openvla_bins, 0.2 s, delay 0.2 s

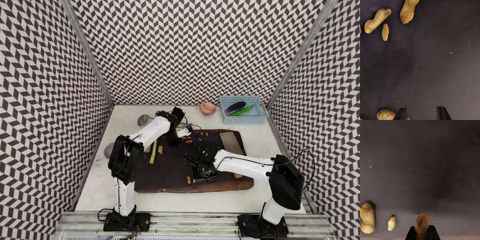R 107 277 802, 0 54 84, 99 -14 9, 11. L -30 135 875, 11 58 81, 50 67 -55, 29. Camera 865, 1 -63 -77

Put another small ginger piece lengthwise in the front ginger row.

127 132 133 129 127 129 0 141 122 136 129 138 139 77
